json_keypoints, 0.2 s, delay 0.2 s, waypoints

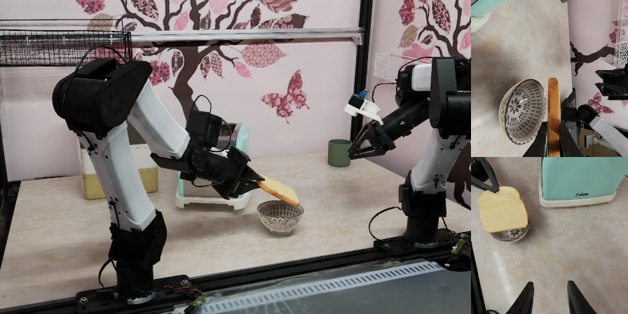R 180 -242 168, 41 67 -62, 85 -53 -1, 37. L 179 2 125, 25 -87 -42, -11 -45 88, 10. Camera -784 407 488, 90 -33 -28, -34 -94 0
{"right": {"points": [130.8, -322.6, 242.1, 155.8, -227.3, 167.9, 204.4, -257.4, 167.6]}, "left": {"points": [149.2, 107.0, 174.9, 177.4, -4.8, 138.3, 180.7, 9.0, 111.5]}}

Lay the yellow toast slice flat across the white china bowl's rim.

{"right": {"points": [130.3, -321.8, 242.6, 155.1, -226.5, 168.1, 204.1, -256.9, 167.9]}, "left": {"points": [146.2, 107.8, 179.2, 173.2, -4.3, 144.3, 176.4, 3.9, 126.3]}}
